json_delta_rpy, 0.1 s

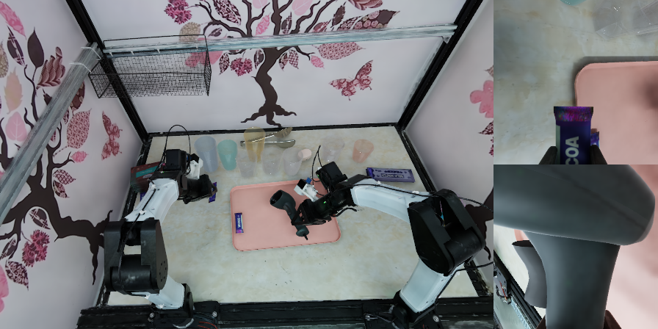R 262 -41 73, -13 69 -71, 27 -67 -69, 34. L 358 248 113, 40 -42 -81, 2 -88 47, 23. Camera -120 76 886, 60 5 -79, 2 -100 -5

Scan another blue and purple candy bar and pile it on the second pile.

{"right": {"grip": 0.00}, "left": {"position": {"x": 1.3, "y": 14.3, "z": -3.1}, "rotation": {"roll": 1.8, "pitch": 0.1, "yaw": 0.7}, "grip": 0.13}}
